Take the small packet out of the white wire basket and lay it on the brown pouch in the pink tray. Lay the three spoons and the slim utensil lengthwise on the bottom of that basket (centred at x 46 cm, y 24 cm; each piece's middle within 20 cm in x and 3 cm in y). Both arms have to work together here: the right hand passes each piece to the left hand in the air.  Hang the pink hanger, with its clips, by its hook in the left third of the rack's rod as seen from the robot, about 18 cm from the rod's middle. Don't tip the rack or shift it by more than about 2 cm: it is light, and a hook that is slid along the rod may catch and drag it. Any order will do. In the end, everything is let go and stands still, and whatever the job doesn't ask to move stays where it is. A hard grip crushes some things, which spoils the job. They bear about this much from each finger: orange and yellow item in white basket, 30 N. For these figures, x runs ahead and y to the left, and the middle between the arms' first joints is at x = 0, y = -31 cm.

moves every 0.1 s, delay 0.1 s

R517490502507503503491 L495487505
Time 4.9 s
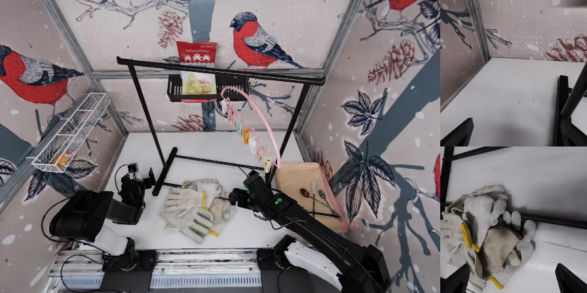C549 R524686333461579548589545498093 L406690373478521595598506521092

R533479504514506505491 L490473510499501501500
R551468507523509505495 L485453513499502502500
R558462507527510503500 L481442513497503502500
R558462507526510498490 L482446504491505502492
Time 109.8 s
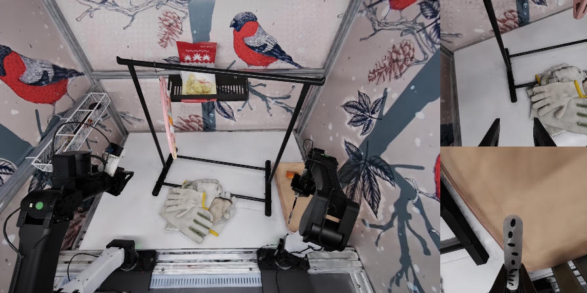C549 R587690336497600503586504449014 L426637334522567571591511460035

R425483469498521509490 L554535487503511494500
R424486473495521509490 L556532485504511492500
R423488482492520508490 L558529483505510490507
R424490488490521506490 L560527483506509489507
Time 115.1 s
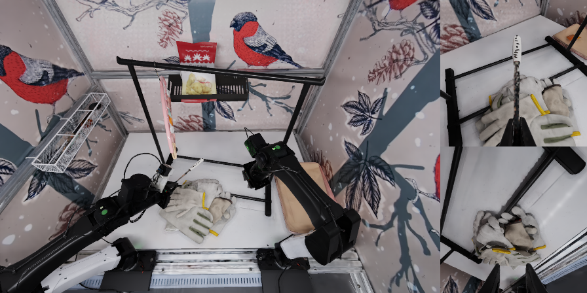C549 R531666339478596515540523411029 L461659336551554567579501439007

R503512497497499497500 L431471495495491509493
R503510498497499498500 L435468492496490507493
R502506499 L438466490497489506493
R501504500 L444463487499490504493
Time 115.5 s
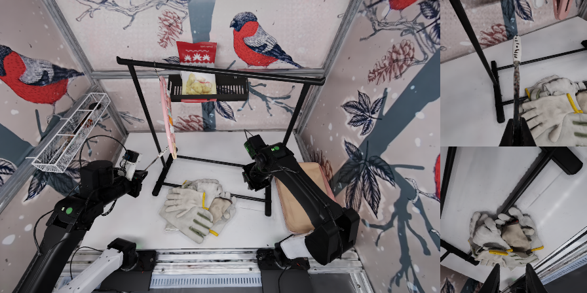C549 R531668338479597513541521411029 L431643341528556578592509461007

R501503500 L447463489499490503493
R501502500 L450465489500491502493
L452464489501491501493
L452465487502492501493
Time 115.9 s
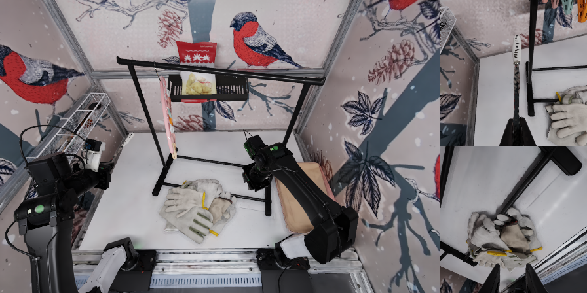C549 R531669338479597512542520411029 L406628340504553584598515486007

L451465487503493501493
L448471486501494501493
L447477486500495500493
L447487484498496498493
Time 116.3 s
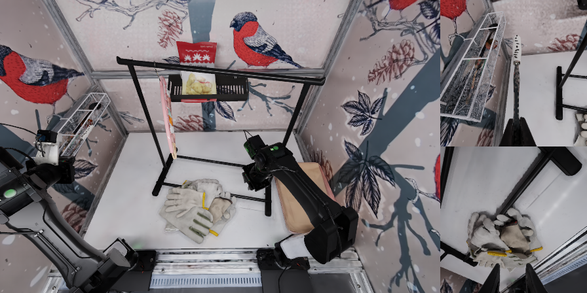C549 R531669338479597512542520411029 L381616336483551584598520508007

L447493481497497497493
L457500482497499496493
L468502483498501497493
L492501490500504497493
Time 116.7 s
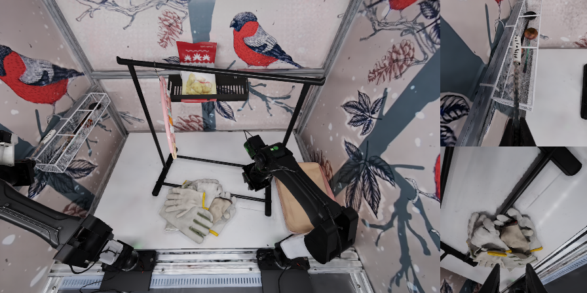C549 R531669338479597512542520411029 L357615331474556578596520518007

L506499497501505497493
L514497502502505497493
L514496502503505497493
L513497503503504497493
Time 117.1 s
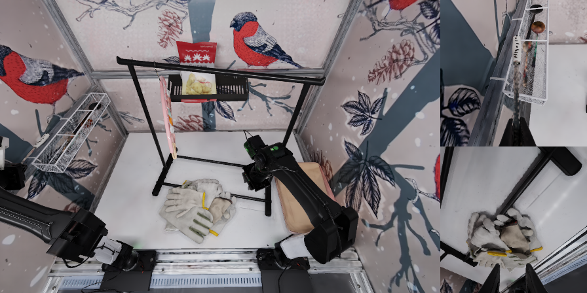C549 R531669338479597512542520411029 L353615328473558577596521518007

L513497503503504496493
L510498502503503497493
L508498501502502498493
L504499501
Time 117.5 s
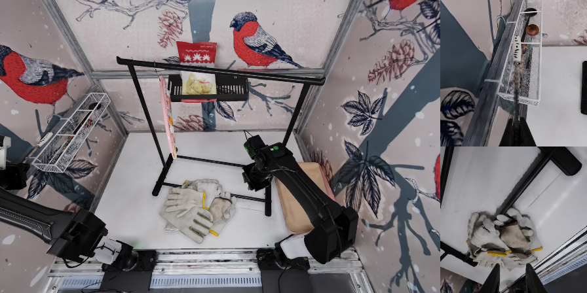C549 R531669338479597512542520411029 L355615329477557579597518515007

L502499500
hold
hold
hold
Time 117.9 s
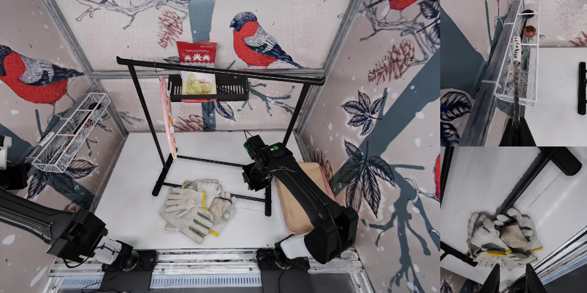C549 R531669338479597512542520411029 L356615329478557580598517514007

L499508503494500499493
L497518506488501498493
L494525512484502497493
L488531517481503496493
L484529522483503497493
L482524525486503499493
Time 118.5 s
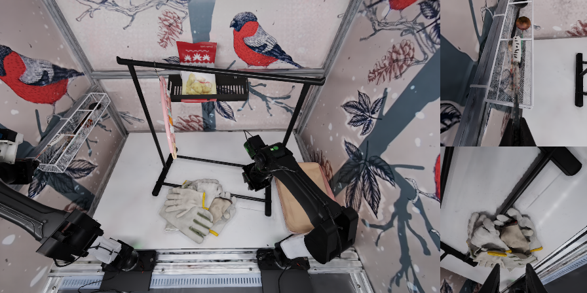C549 R531669338479597512542520411029 L357619335484565574598516507007

L483520527491503500493
L484516529494503500493
L484516532497502501493
L484516535499501502493
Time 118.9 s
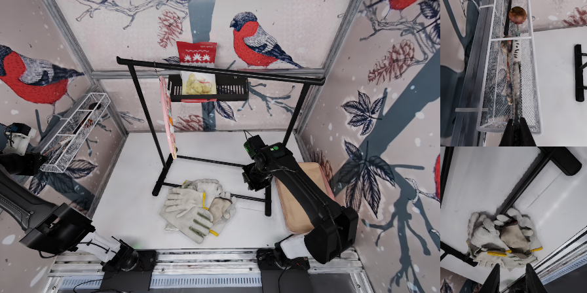C549 R531669338479597512542520411029 L355624344491571570599515498007

L486518534501499502493
L486522532502498501493
L486521527501496501493
L488517521502496502493
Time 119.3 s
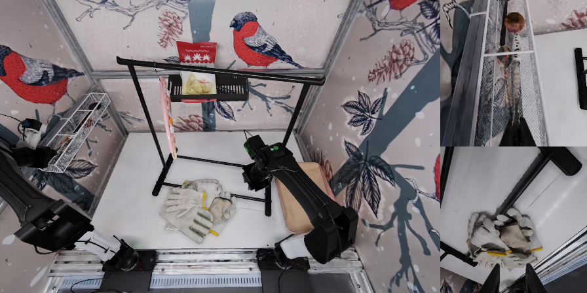C549 R531669338479597512542520411029 L354629354494569572599515494007

L490512513500495503493
L491509507499495503493
L492506503498496502493
L493506501498496502493
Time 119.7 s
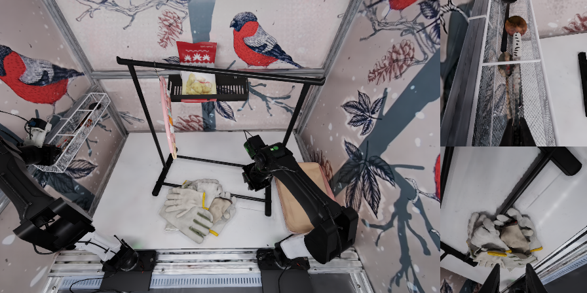C549 R531669338479597512542520411029 L353631358493567574599515495007

L494506501498496502514
L494506500498496502511
L495501497500495502509
L497494495502495501500
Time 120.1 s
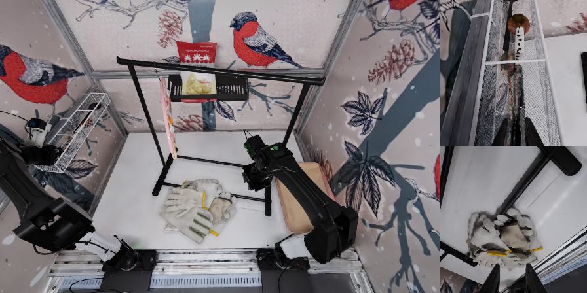C549 R531669338479597512542520411029 L352632358491568573599516497018

L501479488506492502500
L503468482510489502500
L510458473512487499508
L514454468513486496507
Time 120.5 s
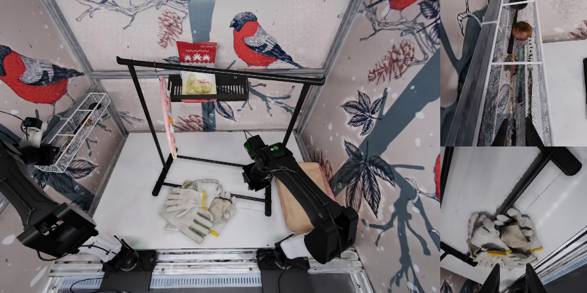C549 R531669338479597512542520411029 L353626355485563576598517505020

L523455466513488491520
L532456465512490486516
L535464469510493485516
L535472473508495484509
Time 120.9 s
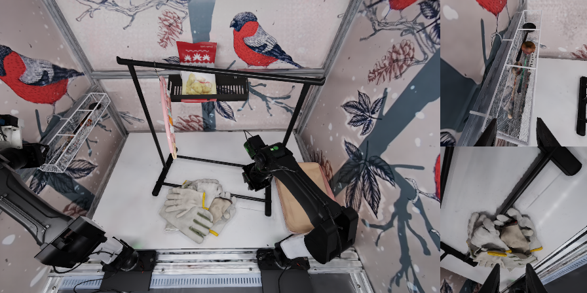C549 R531669338479597512542520411029 L359610343476553581597512521043

L526488484504498486505
L515499493502500489500
L507506499500501492500
L502506500500501494500
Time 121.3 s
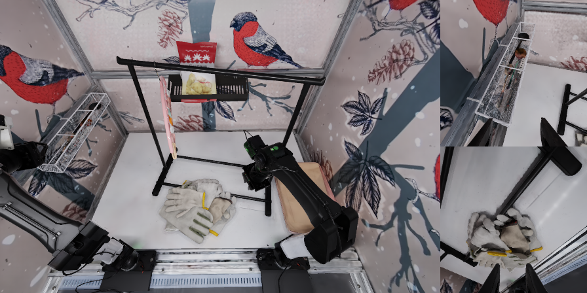C549 R531669338479597512542520411029 L366604338477551583597503525049

L500505500500500495500
L499504501500500496500
L499504501500500497500
L498503501
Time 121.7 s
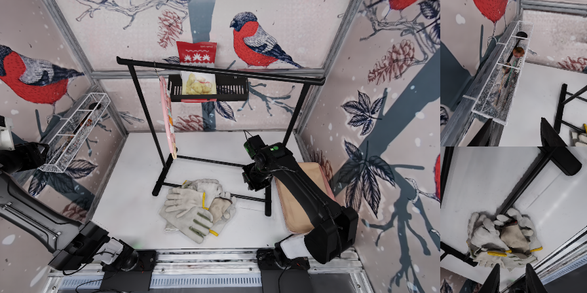C549 R531669338479597512542520411029 L367604337479551583597500524049

L498503501
L498502501
L498501501
hold
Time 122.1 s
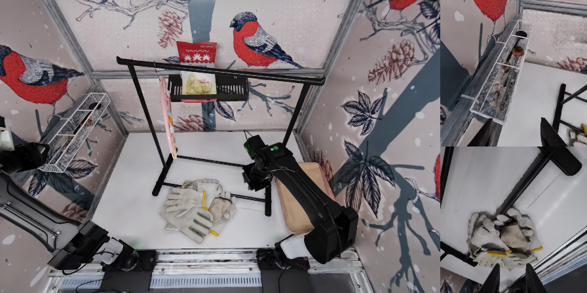C549 R531669338479597512542520411029 L366605338480552583597499524049

hold
hold
hold
hold
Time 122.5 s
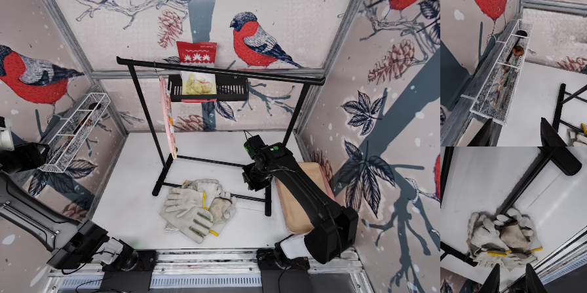C549 R531669338479597512542520411029 L366605338480552583597498524049

hold
hold
hold
hold
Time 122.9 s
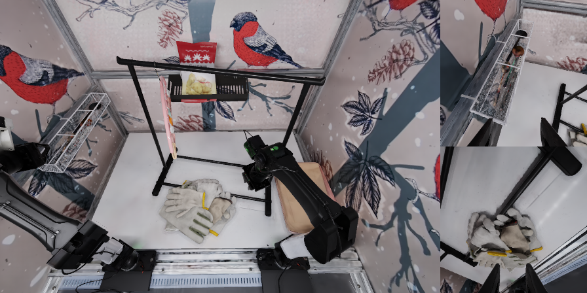C549 R531669338479597512542520411029 L366605338480552583597498524049

hold
hold
hold
hold
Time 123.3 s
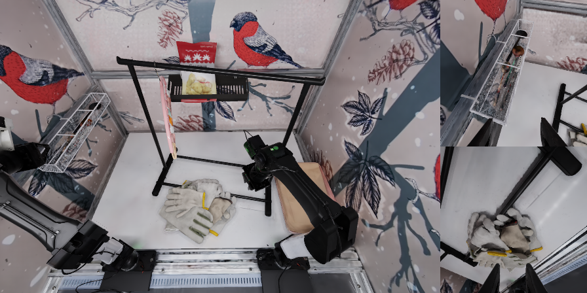C549 R531669338479597512542520411029 L366605338480552583597498524049

hold
hold
hold
hold
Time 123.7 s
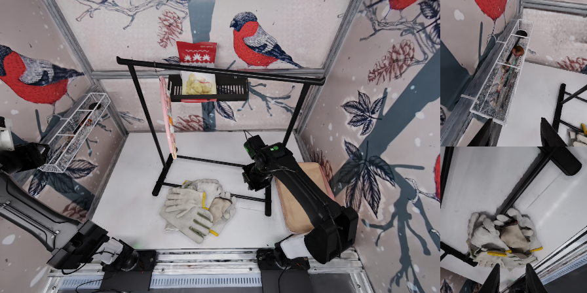C549 R531669338479597512542520411029 L366605338480552583597498524049

done
